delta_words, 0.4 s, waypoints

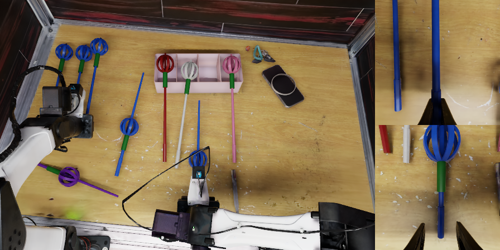R 39 788 120, 1 87 49, 100 0 -3, 40. L -298 789 346, 2 89 45, 100 0 -5, 11. Camera 846, 2 92 40, 100 -2 0

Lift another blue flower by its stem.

R right 1 down 42 cw 1 close 1 L down 44 near 5 tipnear 2 close 2
